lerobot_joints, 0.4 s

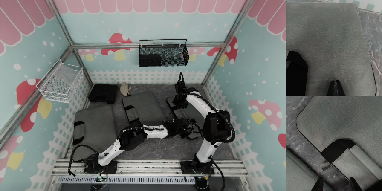R joints 13 104 87 -56 8 40, 401 -232 131, 31 -7 -95, -45 -89 -8, 35. L joints -69 136 98 3 1 1, 235 -289 62, 30 -76 -57, -93 -37 -1, 0. Camera -124 34 883, 63 1 -77, 1 -100 0
{"right_j1.pos": 12.6, "right_j2.pos": 104.4, "right_j3.pos": 87.1, "right_j4.pos": -55.6, "right_j5.pos": 8.1, "right_j6.pos": 39.6, "right_grip.pos": 38, "left_j1.pos": -68.9, "left_j2.pos": 136.4, "left_j3.pos": 98.1, "left_j4.pos": 3.2, "left_j5.pos": 0.8, "left_j6.pos": 1.0, "left_grip.pos": 0}

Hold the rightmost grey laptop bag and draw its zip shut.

{"right_j1.pos": 18.9, "right_j2.pos": 119.0, "right_j3.pos": 103.2, "right_j4.pos": -73.6, "right_j5.pos": 9.7, "right_j6.pos": 87.0, "right_grip.pos": 33, "left_j1.pos": -68.9, "left_j2.pos": 136.8, "left_j3.pos": 98.2, "left_j4.pos": 2.9, "left_j5.pos": 0.8, "left_j6.pos": 1.0, "left_grip.pos": 0}
